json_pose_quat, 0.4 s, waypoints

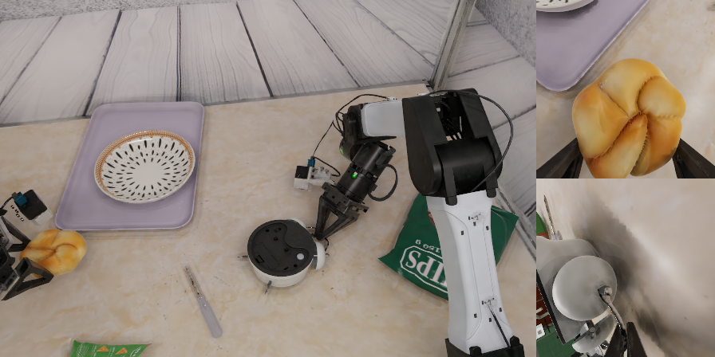R 327 -173 20, -44 61 -66, 34 -56 -75, 5. L 317 323 73, 28 -46 -84, -85 -53 0, 77. Camera -123 0 718, 65 -10 -75, -16 -99 0
{"right": {"position": [0.327, -0.173, 0.020], "rotation": [0.390, -0.874, -0.257, 0.135], "gripper": 0.005}, "left": {"position": [0.317, 0.323, 0.073], "rotation": [0.139, 0.839, -0.465, 0.246], "gripper": 0.077}}

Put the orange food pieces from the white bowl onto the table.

{"right": {"gripper": 0.001}, "left": {"position": [0.286, 0.357, 0.064], "rotation": [0.109, 0.843, -0.451, 0.272], "gripper": 0.073}}
